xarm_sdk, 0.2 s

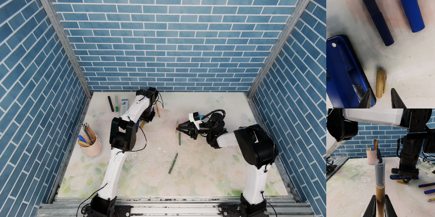R 360 -24 160, 6 100 0, 100 -6 -1, 10. L 487 173 39, 9 18 -98, -34 -92 -20, 28. Camera -120 73 888, 64 -2 -77, -1 -100 1
right.set_servo_cartesian([359.7, -24.5, 159.7, -87.8, -89.5, -5.4])
right.set_gripper_position(95)
left.set_servo_cartesian([487.1, 172.5, 38.8, -168.5, -1.1, -20.3])
left.set_gripper_position(258)

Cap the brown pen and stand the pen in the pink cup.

right.set_servo_cartesian([359.6, -24.5, 159.5, -89.3, -89.5, -3.9])
right.set_gripper_position(0)
left.set_servo_cartesian([489.2, 174.2, 21.8, -168.4, -1.3, -20.5])
left.set_gripper_position(257)
